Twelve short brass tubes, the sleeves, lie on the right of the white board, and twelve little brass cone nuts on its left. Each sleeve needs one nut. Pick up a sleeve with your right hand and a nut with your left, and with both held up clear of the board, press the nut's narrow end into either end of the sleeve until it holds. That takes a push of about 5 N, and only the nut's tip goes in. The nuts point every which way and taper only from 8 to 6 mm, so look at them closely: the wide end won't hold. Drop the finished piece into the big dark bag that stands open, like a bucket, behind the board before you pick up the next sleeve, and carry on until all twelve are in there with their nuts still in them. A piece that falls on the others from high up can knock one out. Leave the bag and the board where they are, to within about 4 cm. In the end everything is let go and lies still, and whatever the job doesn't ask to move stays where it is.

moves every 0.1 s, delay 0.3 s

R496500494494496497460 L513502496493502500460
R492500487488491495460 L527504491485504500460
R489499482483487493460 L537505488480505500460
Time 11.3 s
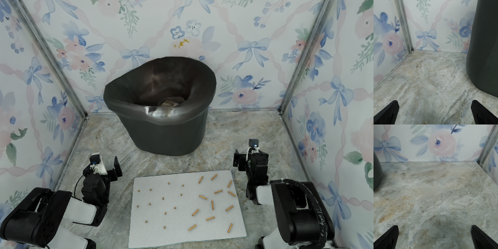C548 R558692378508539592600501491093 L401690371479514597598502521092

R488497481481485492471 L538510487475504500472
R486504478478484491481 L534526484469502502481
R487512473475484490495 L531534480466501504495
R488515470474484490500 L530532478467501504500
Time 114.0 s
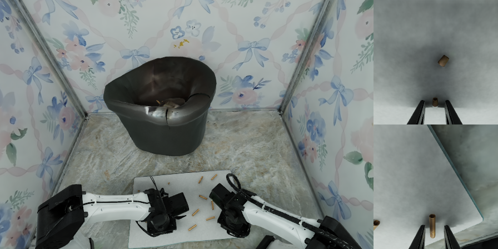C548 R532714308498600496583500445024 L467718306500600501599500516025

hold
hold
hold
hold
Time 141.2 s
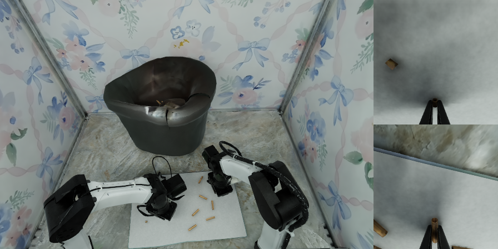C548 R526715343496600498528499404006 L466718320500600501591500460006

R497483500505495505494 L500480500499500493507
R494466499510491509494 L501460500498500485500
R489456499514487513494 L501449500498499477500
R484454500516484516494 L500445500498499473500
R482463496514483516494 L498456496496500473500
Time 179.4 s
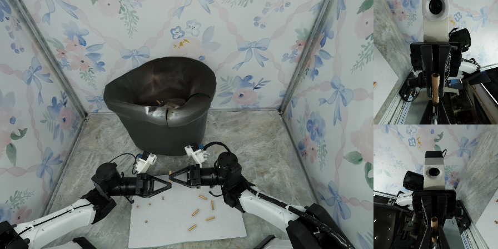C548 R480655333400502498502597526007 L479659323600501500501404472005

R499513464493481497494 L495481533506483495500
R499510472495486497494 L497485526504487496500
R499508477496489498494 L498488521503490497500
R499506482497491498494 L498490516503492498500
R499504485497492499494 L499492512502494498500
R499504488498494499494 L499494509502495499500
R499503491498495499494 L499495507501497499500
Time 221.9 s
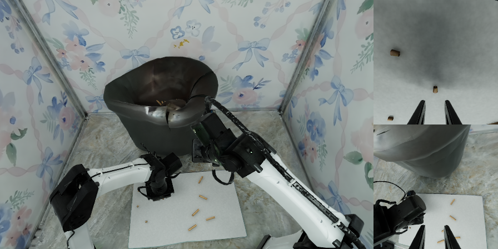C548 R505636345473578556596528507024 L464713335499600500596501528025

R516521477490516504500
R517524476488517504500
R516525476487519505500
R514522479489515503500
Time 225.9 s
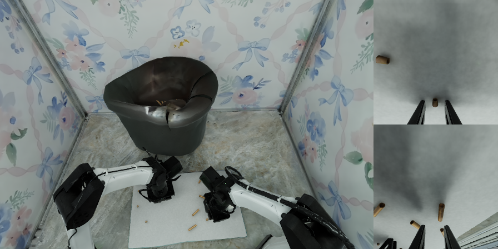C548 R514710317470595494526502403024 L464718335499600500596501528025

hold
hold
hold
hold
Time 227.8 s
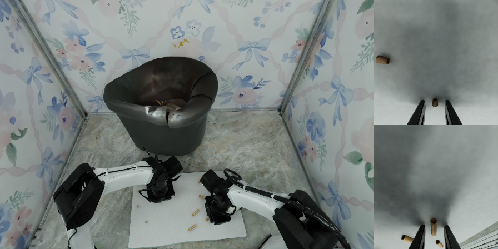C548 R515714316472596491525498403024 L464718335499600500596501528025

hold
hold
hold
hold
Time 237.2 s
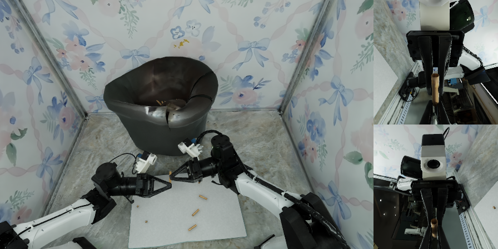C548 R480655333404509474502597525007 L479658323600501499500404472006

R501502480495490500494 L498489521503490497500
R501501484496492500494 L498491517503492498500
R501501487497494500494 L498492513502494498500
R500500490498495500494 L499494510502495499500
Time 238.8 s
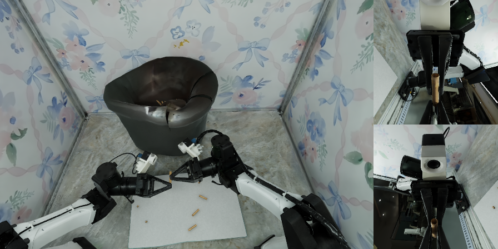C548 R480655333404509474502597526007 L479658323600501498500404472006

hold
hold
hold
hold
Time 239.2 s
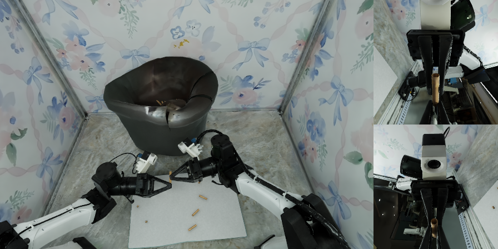C548 R480655333404510474503597526007 L479658323600500498500404471006

hold
hold
hold
hold
L500501500499500500520
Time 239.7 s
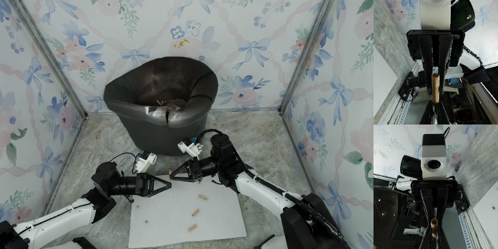C548 R480655333404510474503597526007 L479658323600500499500404471006

L500501500499500500520
L500500500500500500512
hold
hold
hold
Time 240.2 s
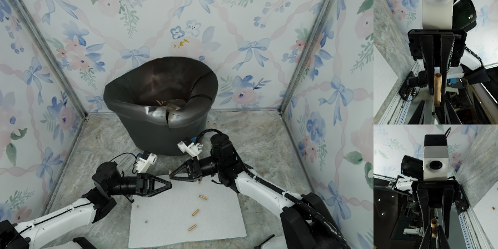C548 R480655333404509474502596526007 L479658323600501499500404472024

R512492504504504496494 L489502499503503505500
R523484508509507492494 L479506498506506509500
R526481509511507491494 L477507497507507510500
R529477509513509488494 L478515492508510514500
R527482507512509485494 L480525488507513518500
R521493504507507486494 L484524488504511515500
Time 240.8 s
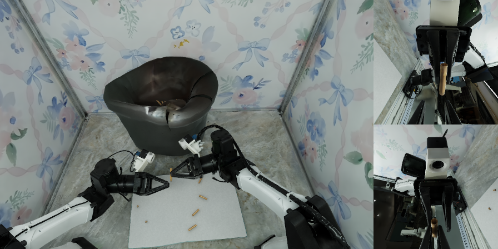C548 R482650336403513478506595532007 L476658325600505498504405468025

R521490504508508485494 L484530485504511517500
R521488506509510483494 L485537482504512519500
R521477511513512482494 L485538484506513521500
R521474515515513481494 L485538484508514522500
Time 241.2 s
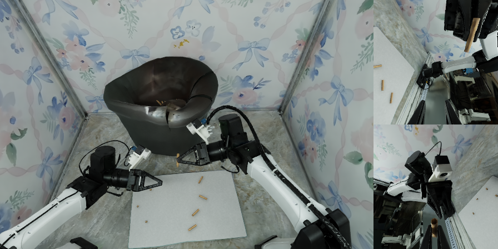C548 R488639340404525489517587547007 L471660325598519492513411456025

R520478517513513480494 L485540483509514524500
R519483519511514479494 L485540482510514524500
R517484520511515480494 L485538482510514524500
R517484521512515480494 L485537483510514524500
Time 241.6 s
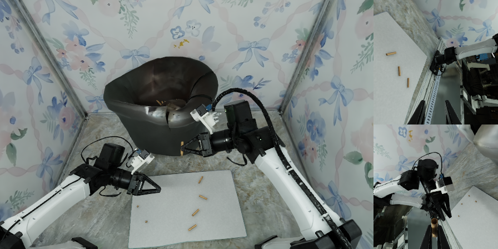C548 R492626343407537506533573560007 L468668324591537483524419446025

R514484524513515481494 L484536485511513525500
R512484528514515481494 L483536487511513525500
R510488534513516482494 L481534488510512525500
R508490538513516483494 L480533490510512524500
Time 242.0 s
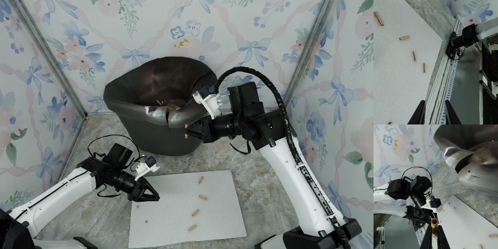C548 R496613350416548527552555565007 L466678321578558479532433433025

R508499530509513486494 L482525492507509519500
R506503532509512488494 L482523492506508518500
R504504535509512490494 L481522492506508518500
R501499539511512492494 L481522490505508517500
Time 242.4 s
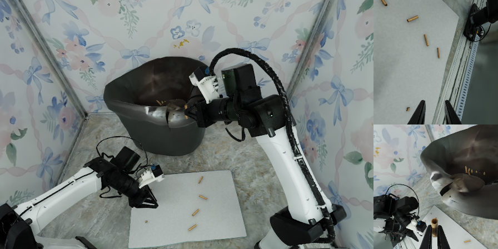C548 R495604359428551546567535566007 L462687319562576479535450421025

R496500544512511494494 L480523490505508518500
R494501547512511495494 L478524489504507518500
R492501548513510496494 L476526488504507519500
R491504549512510497494 L474528487504507520500
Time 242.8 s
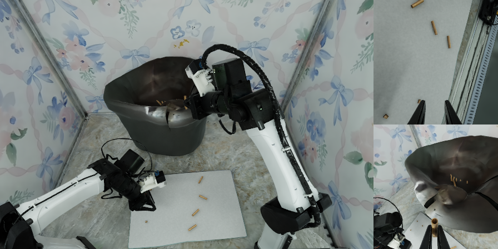C548 R495604368438553558576523561006 L459691319550585483534463414025

R490507547511509497494 L474528487504508520500
R489510546510508498494 L474527488504508520500
R488517545507507497494 L475528489505508520500
R488522543505506497494 L475530489505507520500
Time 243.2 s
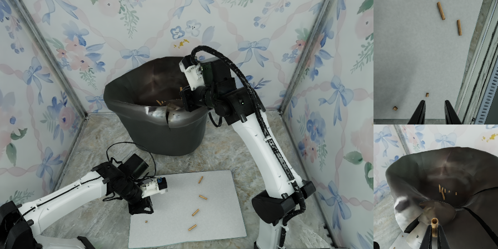C548 R491606381445549568582513556006 L456696318537592488532475409025

R488525541503506497494 L476530490505507520500
R488526537502505497494 L478532493506507520500
R489524533501504497494 L480532495507507519500
R490523529501503497494 L481532495507506518500
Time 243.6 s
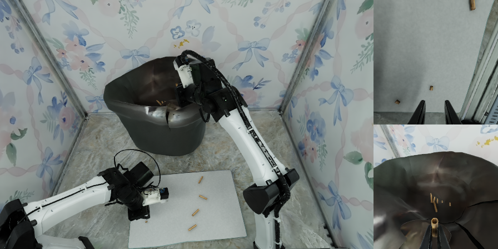C548 R487613394451547573585508552006 L452702316522597492527486405025

R493516521501502498494 L483524496505504514500
R495517517500502498494 L486515498503501510500
R495515514499502498494 L487508498501499507500
R495513514 L488507496499499506500
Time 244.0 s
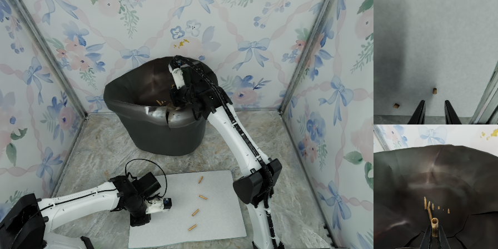C548 R482623404455550574587505550006 L449710315507600499519497402025

R496515513499501498494 L487507493498499506500
R497518510497501497494 L487507492497499506500
R498515508498501498494 L488506492497499506500
R499515506497501498494 L491504494498499505500
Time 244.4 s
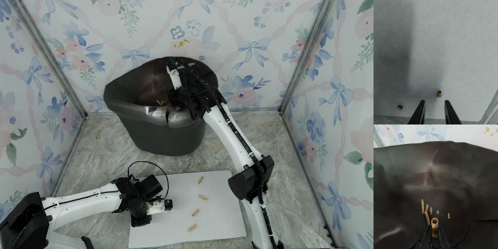C548 R481626408456550574587504549006 L449712316505600503518502402025

R500516505497501497494 L494502495498499503500
R500517506497501497494 L496501497
R499519507496501497494 L498500498
R500516505496501497494
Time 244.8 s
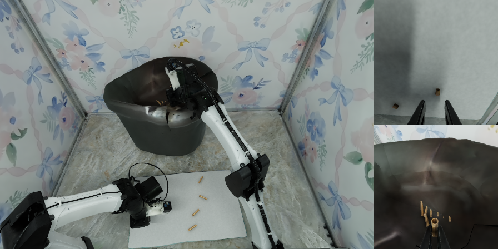C548 R479628410456551574587504549006 L447713315501600501519501402025

R501512503497501498494
R503511501497501498494
R503510500497501498494
R503509500498501498494
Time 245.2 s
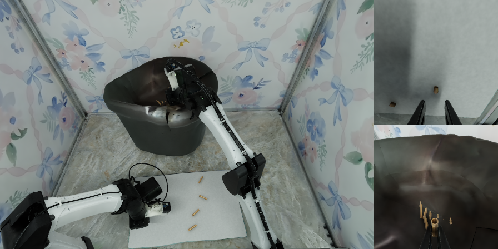C548 R478631412456552573587504549006 L446713314500600500519500402025

R503509500498501498494
R503507500
R503498499
R503493499
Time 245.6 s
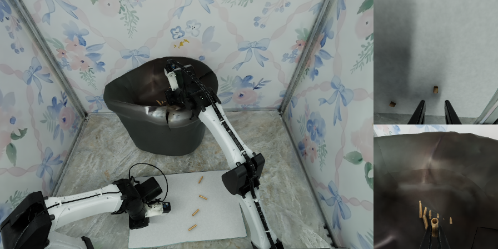C548 R478633412457554573587504549006 L446713314499600500519500402025

R502493499
R502493499
R502493499
R502493499
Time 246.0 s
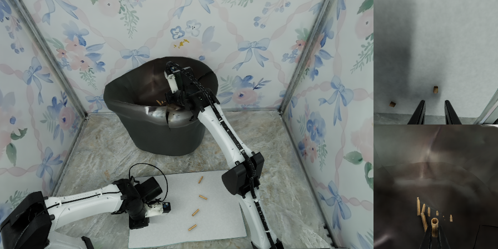C548 R478635412458556572587503548006 L446713314500600500519500402025

R502493499
R502494499
R501495499
R501497500
hold
R500503502
R499503501
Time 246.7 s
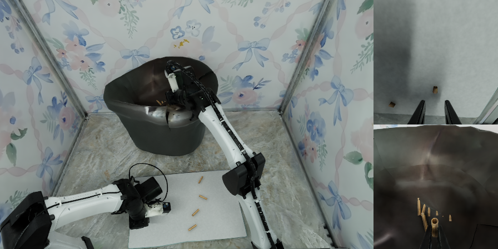C548 R479633411458554573587503548006 L446713314500600500519500402025

R499503501
R499502501
hold
hold
R499500501500500500519
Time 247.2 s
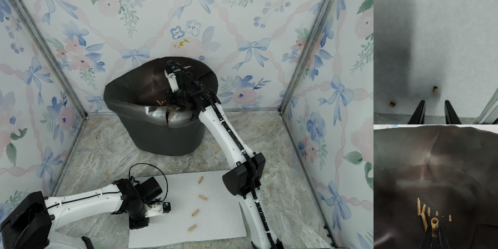C548 R479633411458555573587503548006 L446713314500600500519500402025

R499500500500500500519
R499501500500500500515
R500506501
R500506501
R500506501
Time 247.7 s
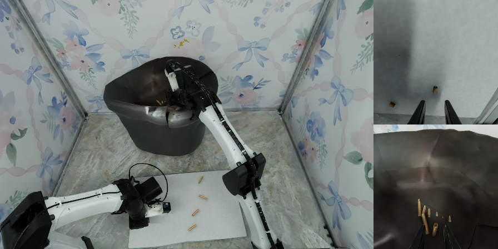C548 R479632411458553573587503548024 L446713314500600500519500402025

R502490495502500501500
R506475490505500503500
R509458485508500505500
R509452486509500506500
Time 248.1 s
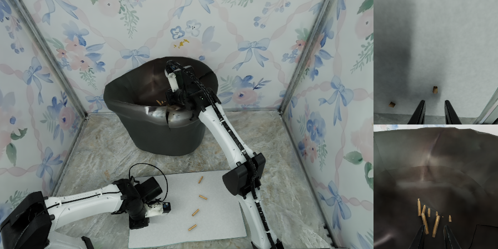C548 R479633412458554573587503548024 L446713314500600500519500402025

R511447481510500506500
R513455477507500504500
R515460472505500503500
R512469479504500503500
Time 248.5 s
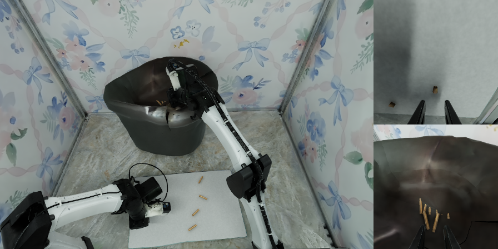C548 R481626408457550575587503549024 L446713314500600500519500402025

R514476474501500501500
R515482470
R517485465
R519486458496499498500
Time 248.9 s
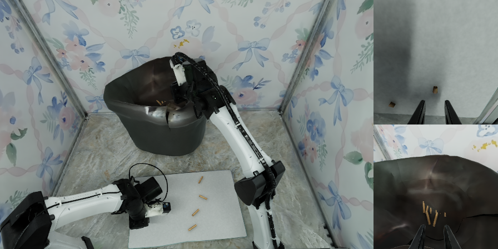C548 R485615401455544578587503549024 L446713314500600500519500402025

R519485454496499498500
R517490454494498497500
R516503453491498495500
R516513454490497493500
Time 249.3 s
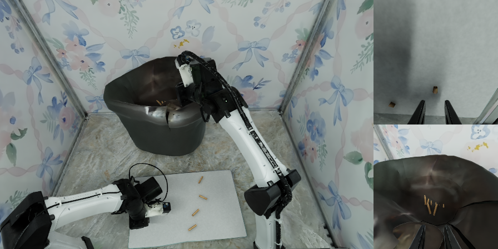C548 R490609392455545577587503549024 L446713314500600500519500402025

R515521455488497492500
R514527457488496491500
R513530459488494490500
R512535461488494490500
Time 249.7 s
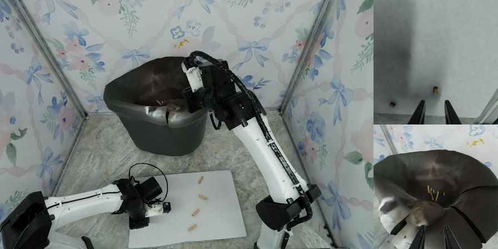C548 R496607379456550574587503550024 L446713314500600500519500402025

R510538464488493490500
R508540466488492490500
R507539468489491490500
R505540469489491490500
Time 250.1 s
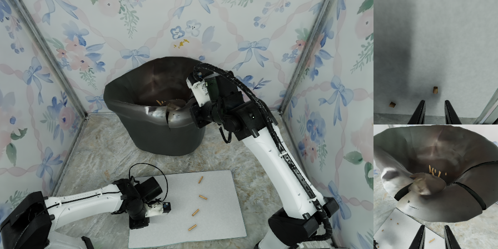C548 R501615368459561567585500552024 L446713314500600500519500402025

R505541470489491490500
R504541471490491490500
R504542472490491490500
R504543472490490490500
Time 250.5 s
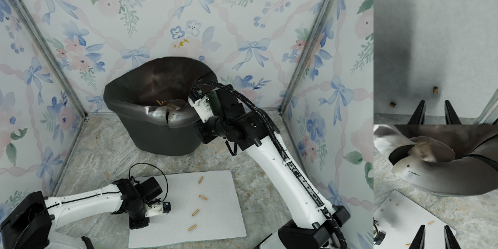C548 R504627361462572558582497557024 L446713314500600500519500402025

R504541474490491491500
R504542474489491491500
R503542475489491491500
R502542475489491491500
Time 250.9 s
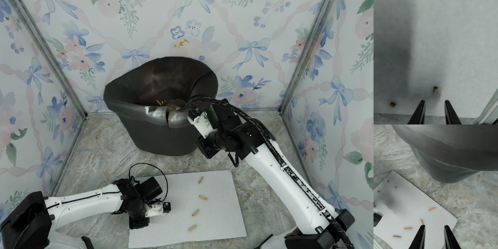C548 R505640354467581548578495563024 L446713314500600500519500402025

R502543476489491490500 L500503500
R502543477489490490500 L500506500500502500500
R502541478490491491500 L499509500
R501543481490491490500 L498511499
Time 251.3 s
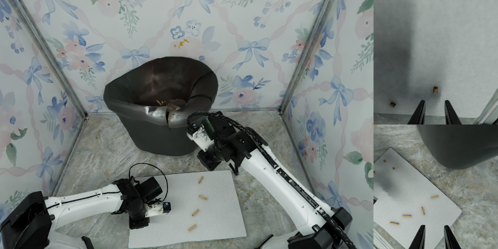C548 R506654349472589537572494569024 L446713314500600500519500402025

R500544483490491490500 L497513497
R499545485489491490500 L495515496
R498549488488491489500 L495512496
R497551489488491488500 L495508496
